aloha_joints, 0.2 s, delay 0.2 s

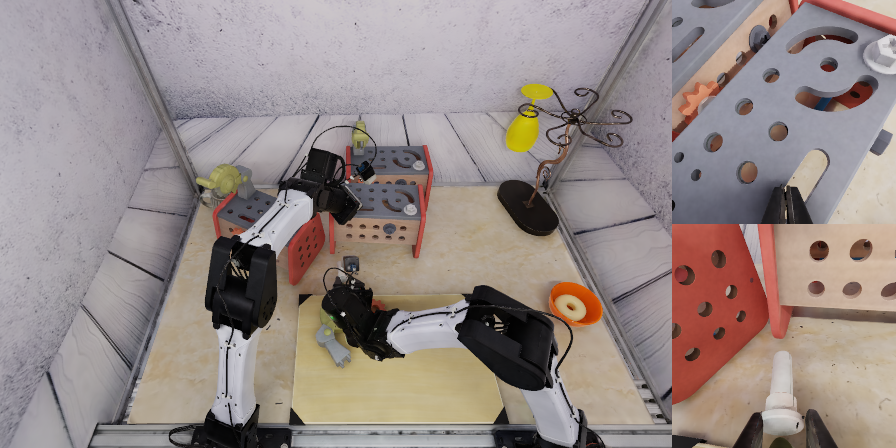R joints 63 123 69 20 45 34, 347 99 73, 91 18 -38, 14 -98 -13, 26. L joints -18 122 105 -32 24 31, 514 62 167, 46 -58 -67, -83 -55 -10, 0. Camera -125 94 848, 65 2 -76, 1 -100 -2
[-0.311, 2.132, 1.839, -0.553, 0.417, 0.536, 0.00, 1.101, 2.149, 1.208, 0.349, 0.785, 0.587, 0.28]

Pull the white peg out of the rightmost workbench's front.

[-0.303, 2.135, 1.829, -0.543, 0.422, 0.542, 0.00, 1.093, 2.146, 1.203, 0.356, 0.776, 0.579, 0.11]
